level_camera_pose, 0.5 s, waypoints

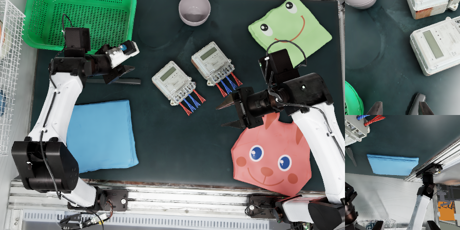R 137 703 93, -70 70 -17, 27 3 -96, 45. L -144 807 276, 62 73 30, 37 6 -93, 39. Camera 940, 0 99 13, 100 0 0
R534676273430570483527503404045 L464702319562573530537506407039

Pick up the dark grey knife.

R534676274430570483527504404045 L439715313549587500502499400040
